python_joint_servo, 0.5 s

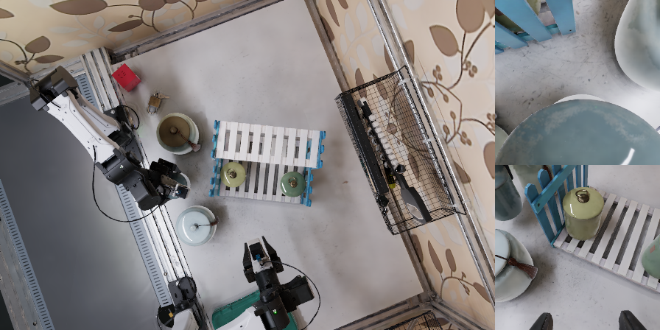R joints 3 91 77 -71 -51 -83, 288 -162 213, 3 79 -62, 100 -4 0, 45. L joints -73 63 43 -49 -15 -28, 113 89 117, 36 -27 -89, -67 -75 -4, 79. Camera 326 3 1296, 2 5 -100, 93 -36 0
right.servo_j([0.049, 1.587, 1.350, -1.239, -0.895, -1.441])
right.gripper.move(0.045)
left.servo_j([-1.269, 1.102, 0.757, -0.851, -0.264, -0.490])
left.gripper.move(0.079)

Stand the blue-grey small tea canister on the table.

left.servo_j([-1.285, 1.119, 0.609, -0.637, -0.271, -0.508])
left.gripper.move(0.038)
